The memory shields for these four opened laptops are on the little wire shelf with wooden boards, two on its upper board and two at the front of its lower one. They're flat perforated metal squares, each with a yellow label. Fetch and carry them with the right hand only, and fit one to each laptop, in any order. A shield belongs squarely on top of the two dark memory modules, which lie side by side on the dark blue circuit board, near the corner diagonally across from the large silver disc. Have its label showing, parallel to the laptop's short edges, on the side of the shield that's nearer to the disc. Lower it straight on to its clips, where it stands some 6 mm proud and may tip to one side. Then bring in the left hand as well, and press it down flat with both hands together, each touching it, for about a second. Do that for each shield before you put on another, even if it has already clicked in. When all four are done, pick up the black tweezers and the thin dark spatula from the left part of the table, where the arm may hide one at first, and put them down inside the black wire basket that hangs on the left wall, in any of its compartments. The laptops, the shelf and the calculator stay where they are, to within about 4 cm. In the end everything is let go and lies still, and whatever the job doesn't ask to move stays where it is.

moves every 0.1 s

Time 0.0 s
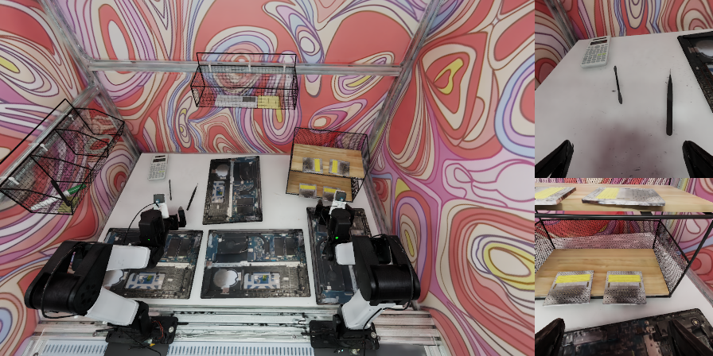C551 R566688375518531593598500481094 L404692370482540590598512515094

R501503502497500500500
R502506504495500501500
R503510507491500501500
R504511511489499501500
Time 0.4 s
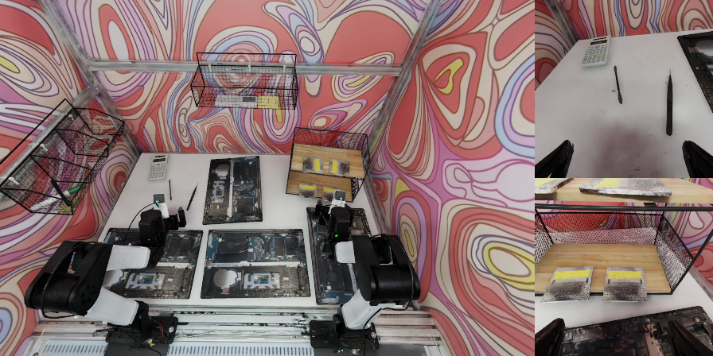C551 R566690376517536592598499482094 L404692370482540590598512515094

R506515512486500502500
R506521511484500502500
R505526510483499502500
R504527509484499502500
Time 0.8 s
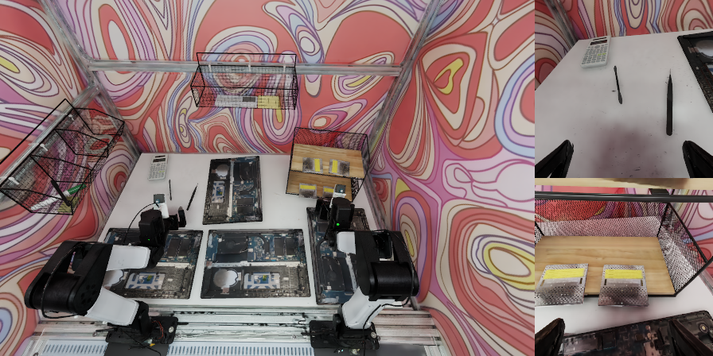C551 R567693381516547587598499482094 L404692370482540590598512515094

R504521505488500502500
R503517506492500501500
R503514507494500501500
R503512509496500501500
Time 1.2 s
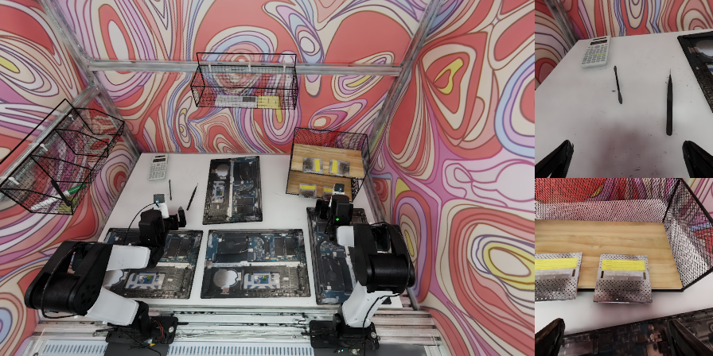C551 R568699383515554583599498483094 L404692370482540590598512515094

R503508509497500501500
R503506509
R503506510
R504506510
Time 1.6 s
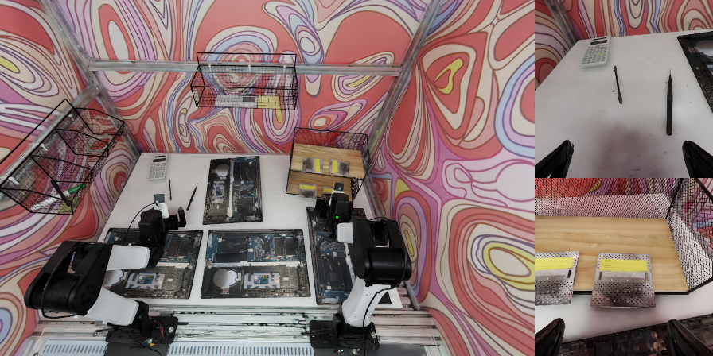C551 R568701385515556582599499483094 L404692370482540590598512515094

R503505509
R503501508
R502499507
R502498506
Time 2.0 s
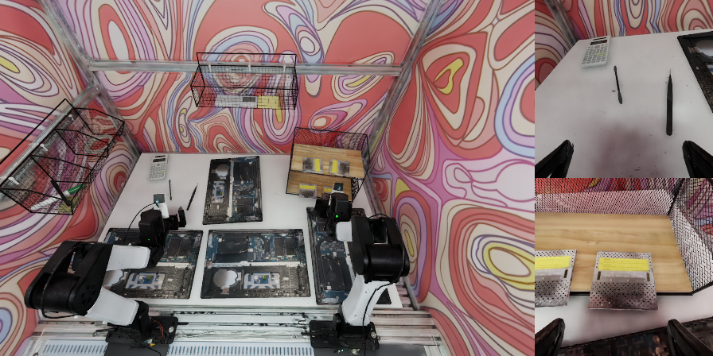C551 R569703385515556581599499483094 L404692370482540590598512515094

R502498505
R503498505
R503498505
R502498504
R501498503
R500499502
